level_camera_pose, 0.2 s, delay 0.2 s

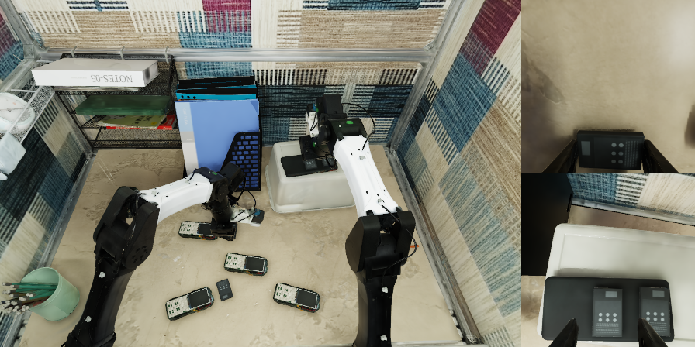R 156 661 636, -11 82 56, 98 0 20, 51. L -80 859 489, 19 98 -1, -9 1 -100, 53. Camera 879, 1 77 64, 100 -1 0
R539665409489582556598500520051 L480715372519598499491501400053

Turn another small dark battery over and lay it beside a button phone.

R539665409489582556598500520052 L480715371519598497492499400043
